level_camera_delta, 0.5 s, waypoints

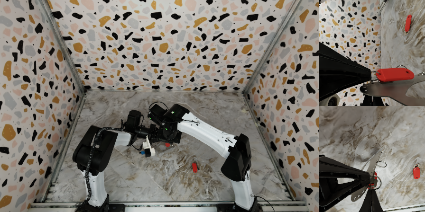R 61 726 392, 1 99 16, 97 3 -25, 2. L 52 741 417, 98 9 -17, -9 100 2, 2. Camera 875, 2 77 64, 100 -2 0

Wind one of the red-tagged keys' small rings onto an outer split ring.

R509491495500458505498 L500497500501502500498
